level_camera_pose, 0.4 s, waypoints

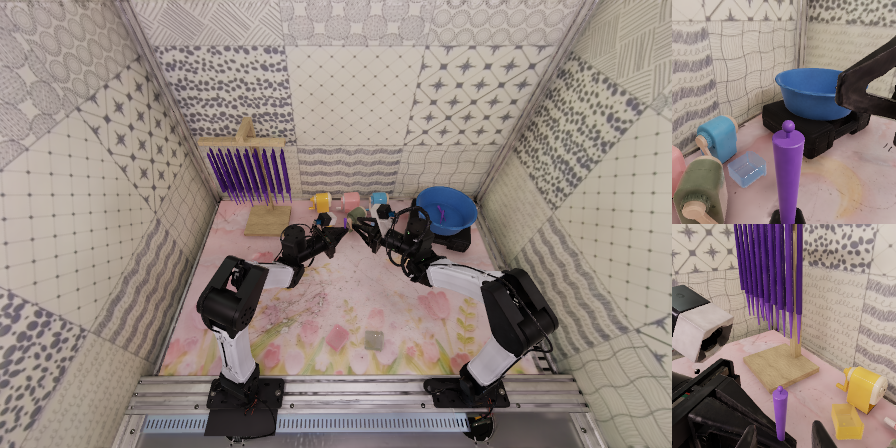R 69 635 521, -84 2 54, 54 0 84, 27. L 27 694 541, 83 3 56, 56 -3 -83, 4. Camera 881, 0 77 63, 100 0 0
R517659380416502554554500584027 L507673385583503556556497417004

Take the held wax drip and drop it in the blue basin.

R507661385416502554554501584028 L508672385583502555555499417000
